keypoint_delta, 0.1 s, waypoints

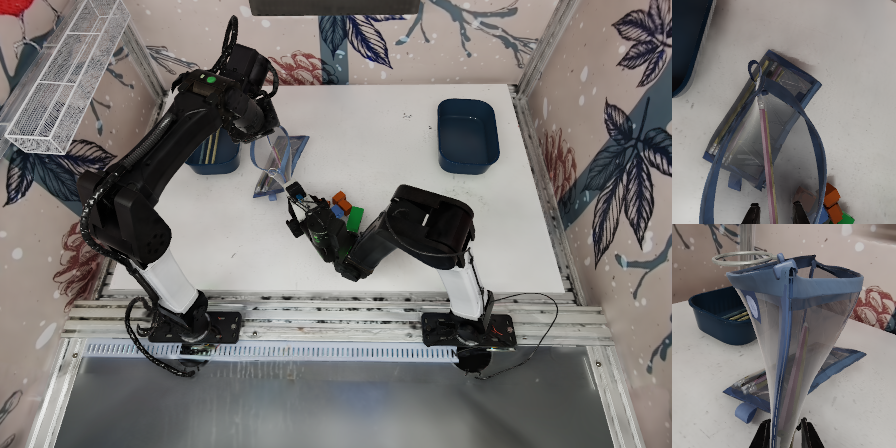R -119 761 490, -52 12 85, 84 -14 53, 15. L -178 646 591, 7 87 48, 93 -23 27, 17. Camera 882, -2 88 47, 100 2 0

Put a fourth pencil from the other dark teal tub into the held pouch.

R499499500513497508488501492 L429483550485492516492485524
